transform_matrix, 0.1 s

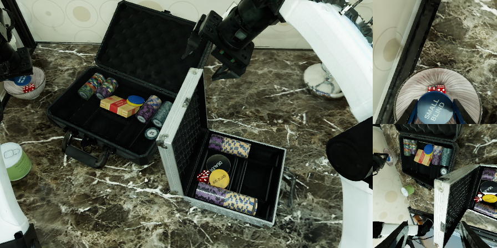R 342 -11 293, 12 53 -84, -22 -81 -54, 69. L 523 501 74, 37 15 -92, 35 -94 -1, 47. Camera -130 0 719, 61 3 -79, 4 -100 0
right matrix: 0.967 -0.222 0.125 0.342 -0.254 -0.810 0.528 -0.011 -0.016 -0.543 -0.840 0.293; gripper: 0.069
left matrix: 0.859 0.354 0.369 0.523 0.322 -0.935 0.146 0.501 0.397 -0.007 -0.918 0.074; gripper: 0.047

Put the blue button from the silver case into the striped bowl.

right matrix: 0.962 -0.242 0.128 0.352 -0.274 -0.820 0.503 -0.011 -0.016 -0.519 -0.855 0.284; gripper: 0.070
left matrix: 0.863 0.352 0.361 0.526 0.322 -0.936 0.142 0.501 0.388 -0.006 -0.922 0.056; gripper: 0.001
